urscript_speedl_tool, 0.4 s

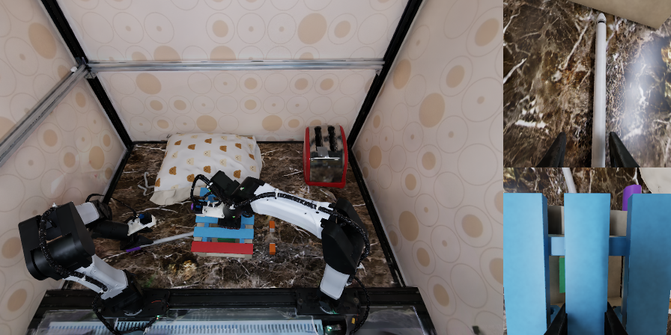R -89 716 376, -33 93 19, 3 -19 98, 32. L -376 824 361, 60 78 18, 30 -1 -95, 40. Camera 866, 0 76 64, 100 0 0

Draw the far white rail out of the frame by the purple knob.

speedl(in_tool([0.000, 0.000, 0.000, 0.00, 0.00, 0.00]), a=5) # right
rq_move(181) # right
speedl(in_tool([0.128, -0.040, 0.020, -0.28, 0.14, 0.05]), a=5) # left
rq_move(135) # left
